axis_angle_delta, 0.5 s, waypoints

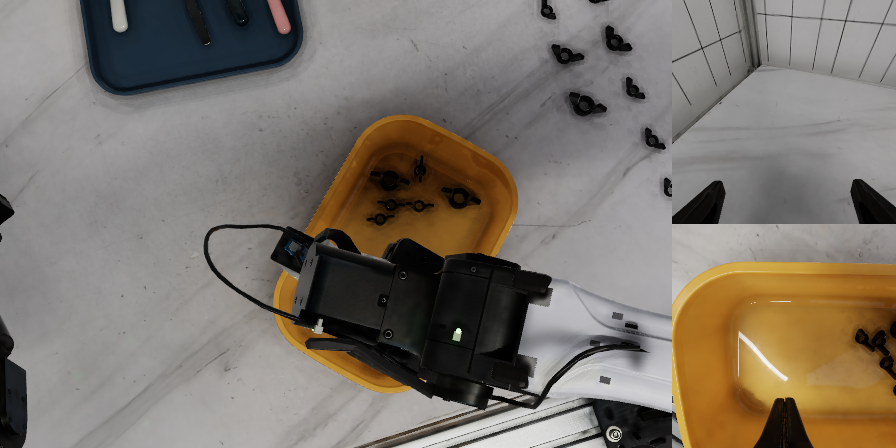R 175 -33 71, 15 15 -98, 71 -71 0, 3. L 395 349 99, 89 33 -32, 35 -94 3, 91. Camera 156 8 772, 14 -3 -99, -29 -96 -1

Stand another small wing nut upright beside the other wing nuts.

right position: -0.4 -0.5 2.8; rotation: -0.89 0.44 0.08 0.9; gripper: 0.0
left rotation: 0.26 -0.92 0.28 0.1; gripper: 9.2
